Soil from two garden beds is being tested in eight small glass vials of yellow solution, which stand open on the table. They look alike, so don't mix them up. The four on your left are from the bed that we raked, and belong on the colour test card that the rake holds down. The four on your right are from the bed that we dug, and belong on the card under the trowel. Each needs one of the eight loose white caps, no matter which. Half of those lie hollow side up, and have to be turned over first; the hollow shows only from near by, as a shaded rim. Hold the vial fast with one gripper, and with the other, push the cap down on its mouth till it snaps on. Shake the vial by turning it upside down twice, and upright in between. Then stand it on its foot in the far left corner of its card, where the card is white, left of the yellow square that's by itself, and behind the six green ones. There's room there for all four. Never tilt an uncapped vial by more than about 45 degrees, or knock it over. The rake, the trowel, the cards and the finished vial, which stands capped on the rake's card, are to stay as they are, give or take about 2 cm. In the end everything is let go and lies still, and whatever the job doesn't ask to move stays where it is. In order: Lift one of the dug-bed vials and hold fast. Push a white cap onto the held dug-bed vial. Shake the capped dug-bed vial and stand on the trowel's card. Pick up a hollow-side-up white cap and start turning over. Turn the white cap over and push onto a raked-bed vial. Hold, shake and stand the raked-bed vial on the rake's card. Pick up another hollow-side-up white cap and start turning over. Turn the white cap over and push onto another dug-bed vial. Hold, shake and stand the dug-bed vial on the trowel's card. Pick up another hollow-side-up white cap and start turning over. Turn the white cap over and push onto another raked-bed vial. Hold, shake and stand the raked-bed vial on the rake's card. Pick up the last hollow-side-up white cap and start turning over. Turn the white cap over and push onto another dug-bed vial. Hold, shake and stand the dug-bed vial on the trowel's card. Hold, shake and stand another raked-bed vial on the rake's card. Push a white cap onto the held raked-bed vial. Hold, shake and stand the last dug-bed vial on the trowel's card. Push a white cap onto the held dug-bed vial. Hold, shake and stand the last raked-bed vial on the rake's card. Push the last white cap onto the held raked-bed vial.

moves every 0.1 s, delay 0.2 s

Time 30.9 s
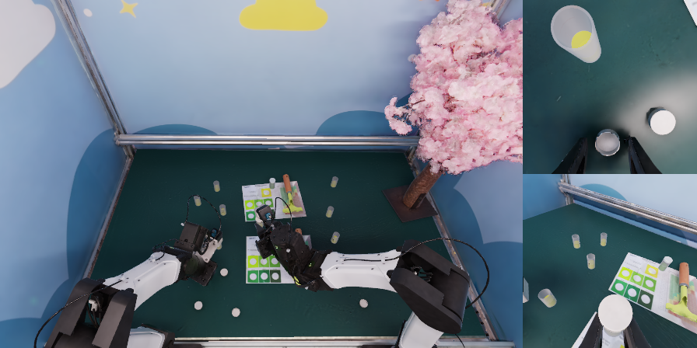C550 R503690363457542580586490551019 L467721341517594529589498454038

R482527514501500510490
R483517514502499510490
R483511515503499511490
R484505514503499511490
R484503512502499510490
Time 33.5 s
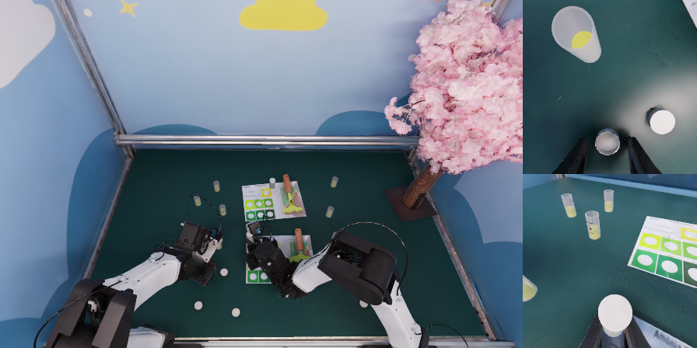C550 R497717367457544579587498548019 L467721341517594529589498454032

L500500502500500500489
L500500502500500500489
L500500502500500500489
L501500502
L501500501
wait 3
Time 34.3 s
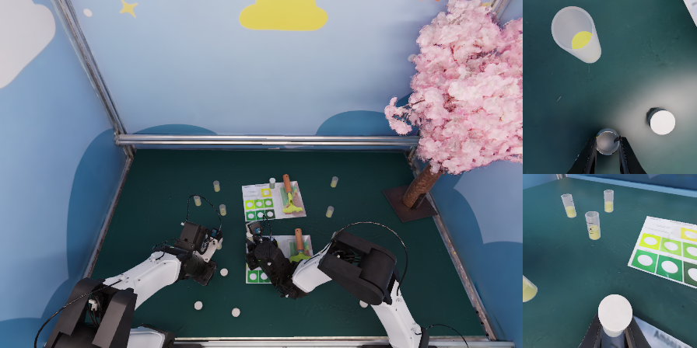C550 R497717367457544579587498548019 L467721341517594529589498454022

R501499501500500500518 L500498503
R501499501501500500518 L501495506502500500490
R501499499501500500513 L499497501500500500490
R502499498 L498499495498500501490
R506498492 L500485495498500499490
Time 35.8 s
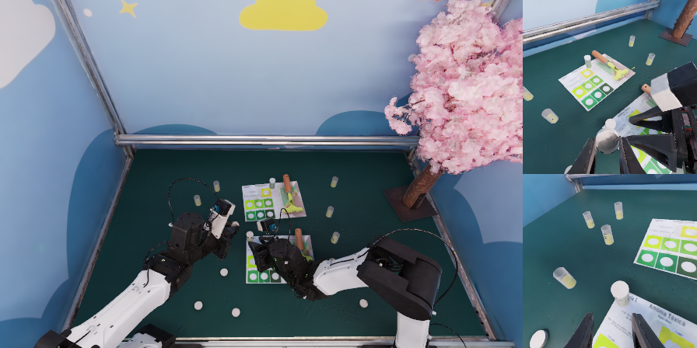C550 R503702360443546568582524553035 L491678357558541570578493438022

R527454495457482546500 L558427514549514462490
R528453495458482546500 L557452518535511472490
R530446498460482547500 L555471523523509481490
R530439503464485548500 L541468519518506486490
R531434507467487548500 L520458512515502489490
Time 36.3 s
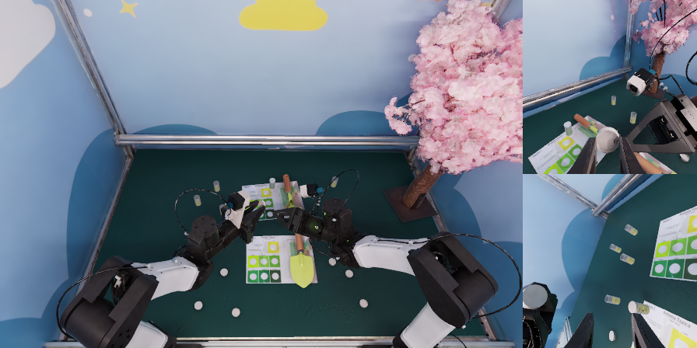C550 R520684372416529546545585529035 L511670367573500568568495427021

R522443510471490543500 L506459503513500491490
R515454513474493538500 L502476500508500494490
R496473506484496523500 L500488498504500496490
R481487499493499510500 L500490497504500496490
R475491491499498503500 L499489497504500496490
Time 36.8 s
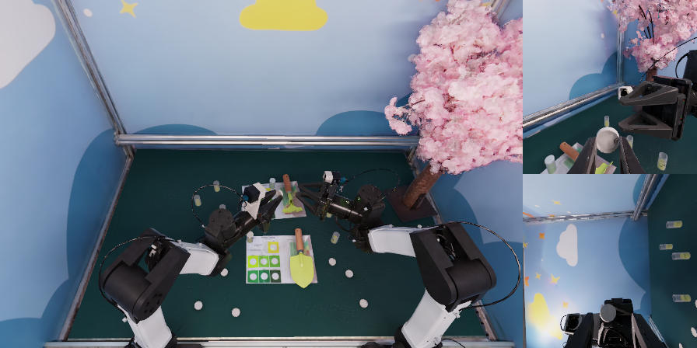C550 R532668381408496539493600493035 L519664371576488564564497424021

R475493489501497501500 L499488497504500497490
R487494494 L499488497504500497490
R495495498 L499488497504500497490
R499497500 L499489498504500497490
R499497500 L499491498504500498490
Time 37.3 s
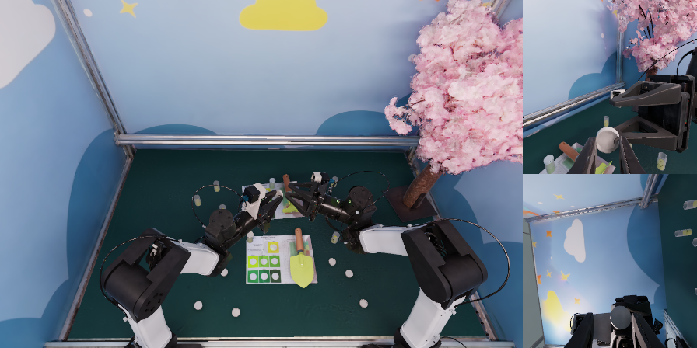C550 R524666378407492535488599490035 L519664371576487564564497423021

R499497500 L499494499
R499497499 L499497499
R499498499
R499498499
R499498499
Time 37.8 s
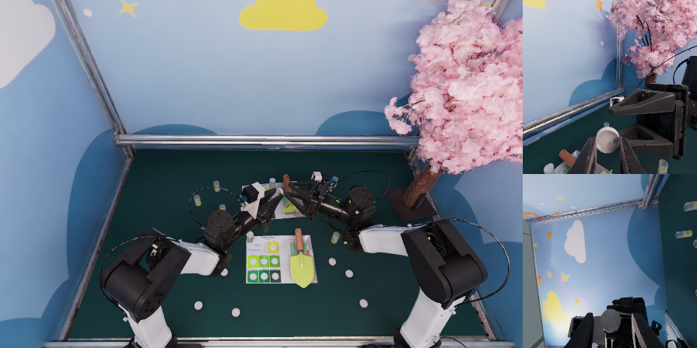C550 R524666378407492535488599490035 L519661371575483563564498423022

R500498499
R500497499
R500497499
R500497499
R500497499
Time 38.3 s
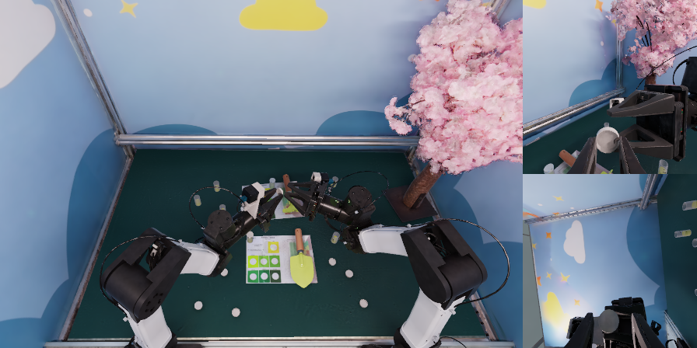C550 R524666378407493535488599489035 L519661371575483563564498423022

R500497499
R500498500
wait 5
R495499499
R489499499501502500500
R487498497
R489499495500501499500
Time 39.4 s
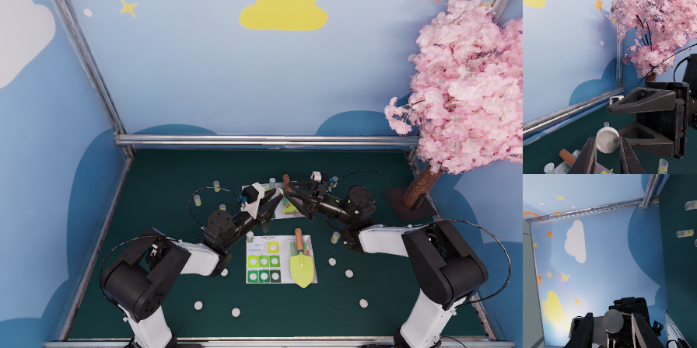C550 R523665378407492535487599490035 L519661370575483564564498423022

R494499497500500499500
R497499497
R498500498
R499501498
hold
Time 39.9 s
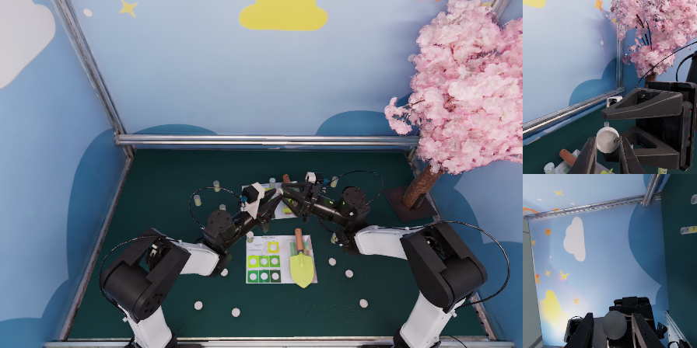C550 R519664376407492535488599490035 L519661370575483564564498423022

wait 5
R500502500
R500502500
R500502500
hold
hold
R500502500500500500473
R501502500500500500473
R501502500500500500486
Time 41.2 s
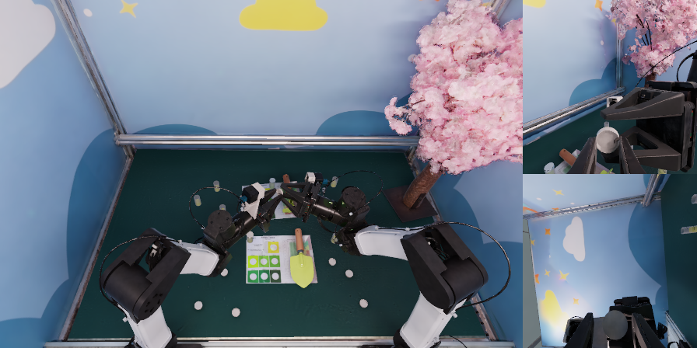C550 R519664376407492535488599491029 L519661370575483564564498423022

R501501500500500500488
R501501500500500500488
R501501500500500500488
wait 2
R499511498497499499490 L501501500499500499518
R498520497493498497490 L501500500499500499518
R498519497494498497490 L499499499500500499514
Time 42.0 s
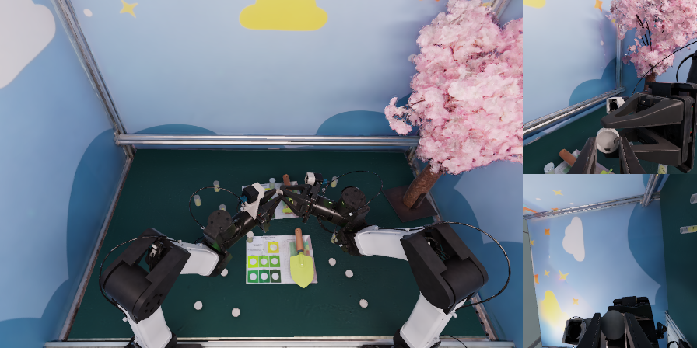C550 R519664375407492535488599490022 L519661370576483563564498423023

R498514499495498498490 L498498497
R497510498496497498490 L490499489501501499500
R496509496497496499490 L483499482
R508513492502492496490 L478504475501503500500
R520517487508489493490 L477507473500504501500
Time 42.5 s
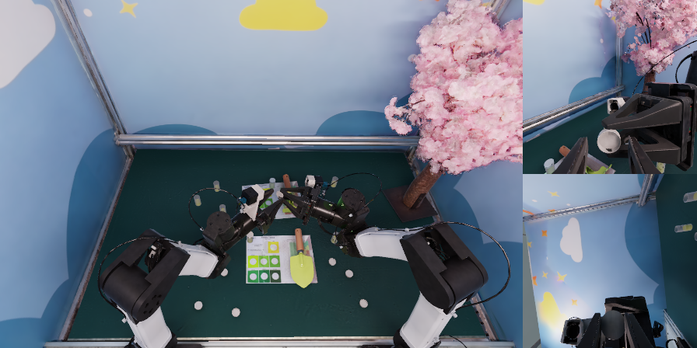C550 R519666375406494535489599488022 L518663369576485564564498423037

R528528487526482485490 L465527484493504507500
R531533489543477479490 L455546495487502513500
R523536489550473476490 L447558512482499518500
R516541490550472475490 L448567520478498521500
R513537487549472476490 L451567524477498522500
